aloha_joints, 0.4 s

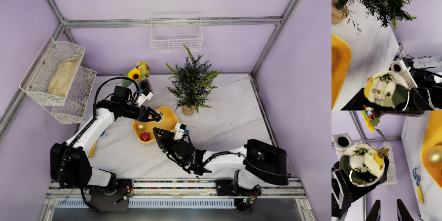R joints 71 89 35 49 28 97, 204 80 205, 72 69 -7, -10 0 -99, 21. L joints -16 83 65 -42 62 -8, 261 78 230, -2 -91 -41, -44 -36 82, 56. Camera -128 16 908, 53 2 -85, 0 -100 -3
[-0.275, 1.442, 1.130, -0.729, 1.081, -0.143, 0.61, 1.240, 1.552, 0.614, 0.861, 0.494, 1.686, 0.22]

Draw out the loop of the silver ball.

[-0.275, 1.442, 1.130, -0.732, 1.081, -0.142, 0.56, 1.197, 1.619, 0.680, 0.857, 0.451, 1.681, 0.22]
